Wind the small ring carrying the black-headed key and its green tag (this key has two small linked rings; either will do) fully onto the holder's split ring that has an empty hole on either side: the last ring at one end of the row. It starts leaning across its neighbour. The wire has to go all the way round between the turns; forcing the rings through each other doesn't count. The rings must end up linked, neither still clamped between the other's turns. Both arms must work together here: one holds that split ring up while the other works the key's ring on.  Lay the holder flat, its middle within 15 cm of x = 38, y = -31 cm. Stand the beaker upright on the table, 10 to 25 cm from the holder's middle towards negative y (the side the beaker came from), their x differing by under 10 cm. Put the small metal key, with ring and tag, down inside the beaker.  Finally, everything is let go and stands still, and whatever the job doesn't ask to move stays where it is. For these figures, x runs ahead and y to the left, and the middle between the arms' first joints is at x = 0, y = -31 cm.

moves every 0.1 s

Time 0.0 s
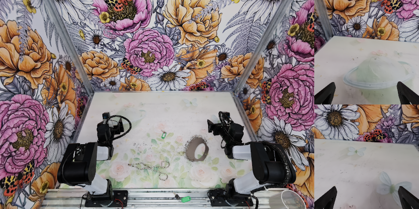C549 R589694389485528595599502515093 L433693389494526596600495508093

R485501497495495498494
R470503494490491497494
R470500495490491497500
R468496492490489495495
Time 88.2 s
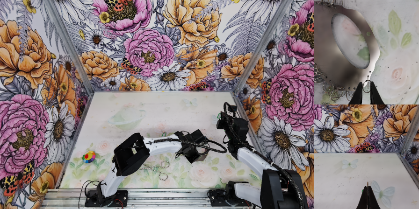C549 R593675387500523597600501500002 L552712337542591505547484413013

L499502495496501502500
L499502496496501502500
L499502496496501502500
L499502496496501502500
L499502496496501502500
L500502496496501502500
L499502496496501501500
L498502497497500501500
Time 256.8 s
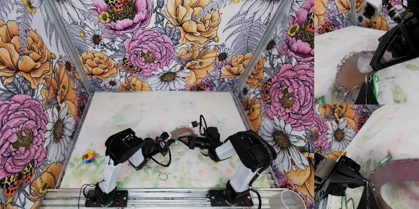C549 R531702361409525532540569561001 L525706361585517551551499414002

R509517503493505497500 L502496498
R509517503493506496500 L502496498
R508516503493506496500 L502496498
R508517503493506496500 L502496498
R508517503493506496500 L502496498
R508516503493506496500 L502496498
R508516503493506496500 L502496498
R508516503493506496500 L502496498
R508517503493506496500 L502496498
R508516503493506496500 L502496498
R508516503493506496500 L502496498
R508516503490509494490 L502496498
R508516503488512493498 L502496498
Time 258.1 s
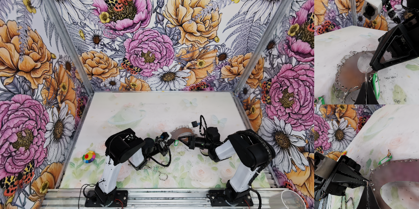C549 R531702361408524532540569561001 L525706361585517550551499414002

R508516503485514492499 L502496498
R507516504484517491499 L502496498
R507516504483518490499 L502496499
R507516504483518490499 L502496498
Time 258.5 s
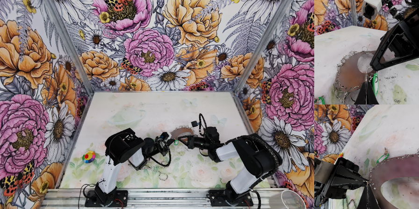C549 R531702361412531537547571552001 L525706361585517550551499414002

R507516504483518490499 L502496498
R507516504484518490499 L502496498
R507516505483518490499 L502496498
R507516505483517490499 L503496498
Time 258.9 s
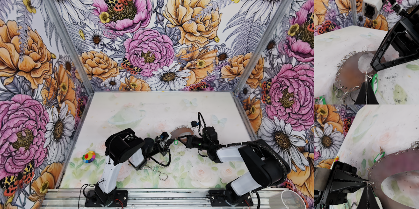C549 R531702361418539542555573541001 L524706361584517551552499414002

R508516505483517490499 L503496497
R508516504484518490499 L504496496
R509515503484518489499 L504495496
R509514504485518489499 L505494496
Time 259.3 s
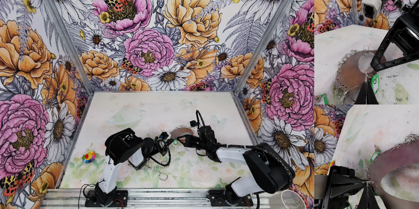C549 R530702361424547545562573527001 L524707362584518551552498415002

R510514504488515491499 L505493496502502498500
R511514503491512492499 L506493495502502498500
R511513503493510493499 L506493495502503498500
R511513503494509494499 L506492495502503498500
